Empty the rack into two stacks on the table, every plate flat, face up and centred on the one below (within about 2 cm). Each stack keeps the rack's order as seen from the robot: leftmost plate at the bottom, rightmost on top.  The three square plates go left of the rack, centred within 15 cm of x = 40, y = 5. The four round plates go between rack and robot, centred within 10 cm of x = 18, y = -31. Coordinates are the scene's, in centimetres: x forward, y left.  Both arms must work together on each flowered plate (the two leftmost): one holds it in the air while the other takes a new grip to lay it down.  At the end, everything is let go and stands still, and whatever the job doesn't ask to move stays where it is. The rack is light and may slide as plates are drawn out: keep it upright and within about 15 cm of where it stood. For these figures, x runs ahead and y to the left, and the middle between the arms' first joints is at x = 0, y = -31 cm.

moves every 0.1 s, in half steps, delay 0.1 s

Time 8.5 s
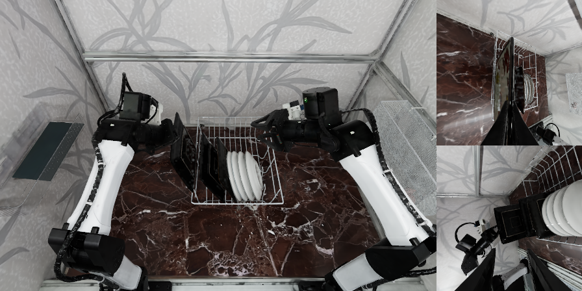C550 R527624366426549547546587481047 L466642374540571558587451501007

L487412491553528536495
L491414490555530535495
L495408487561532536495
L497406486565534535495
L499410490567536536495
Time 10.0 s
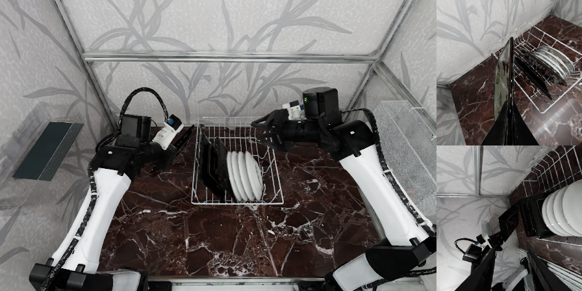C550 R527624366426549547546587481047 L466648365536566566577519439007

L532390512587540525495
L537388509589540525495
L539386508590540522495
R491510506 L545382505590542520495
R481518513 L547380504592542520495
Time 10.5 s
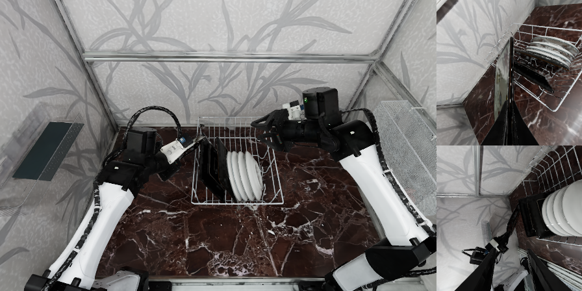C550 R527624366426549547546587481047 L470653363541560568556542429007

R461532526 L549378500590544522495
R449544534 L557380496588546521495
R455544532 L555380496580542514495
R460540531 L548384496573538510495
R468528527 L542386495568534507495
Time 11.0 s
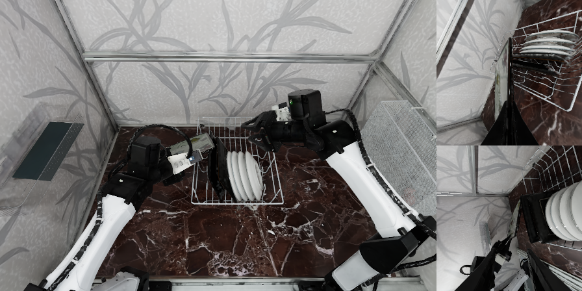C550 R519630370426550545546586480047 L475654361545554571534563430007

R469524523 L536386497566530506495
R472526520 L538384496565530504495
R477524516 L536382497562526500495
R481522515 L535382499559524497495
R483522513 L533382500557524496495
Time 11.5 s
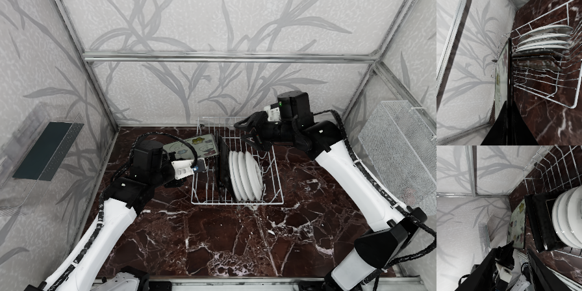C550 R515632373426549546546587481047 L477655360547553571523570433007

R483522513 L533382500557524496495
R483524513 L533384500557524496495
R483526513 L532384498557524496495
R486522508 L532384498556522494495
R489518505 L531382500553520490495
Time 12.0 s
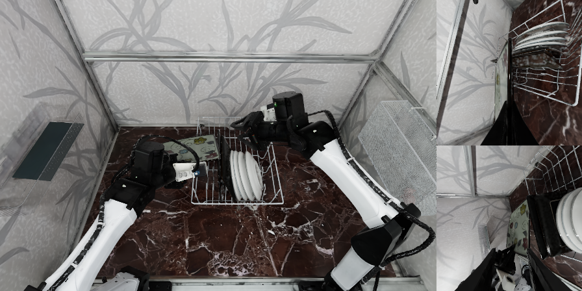C550 R513634375426549546546587482047 L477656359547553570517573434007

R493514504 L532380502553518488495
R495514503 L530380503552518487495
R495514503 L530380505552518487495
R495514503 L528384505550516487495
R496514501 L528394511544514487495
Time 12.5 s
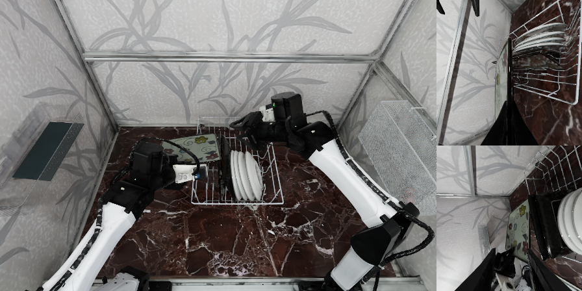C550 R512635375426548547545587482047 L478653357549550571513577437007

R496510501 L523410517538510486495
R498504500 L518424520530506488495
L503436526526498489495
L488444532523488492495
L483452531519486495495
